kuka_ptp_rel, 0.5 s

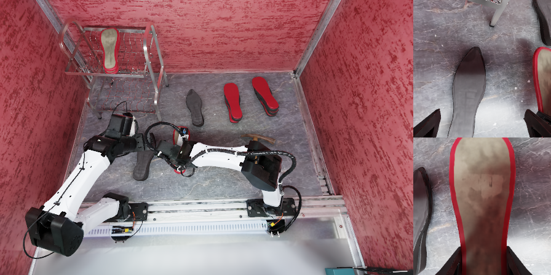R joints 68 110 80 -41 21 70, 217 67 82, 46 14 -88, -5 -98 -18, 50. L joints -18 60 48 -48 1 -22, 251 227 149, 47 -15 -87, 4 -98 19, 94. Camera -148 -24 955, 46 -2 -89, -4 -100 1

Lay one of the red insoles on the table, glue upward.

R: PTP_REL {A1 0.96, A2 4.15, A3 -4.16, A4 6.51, A5 0.67, A6 -0.47}
R: GRIP(28.6)
L: PTP_REL {A1 0.09, A2 1.81, A3 -0.13, A4 -1.26, A5 -0.90, A6 5.26}
L: GRIP(94.6)
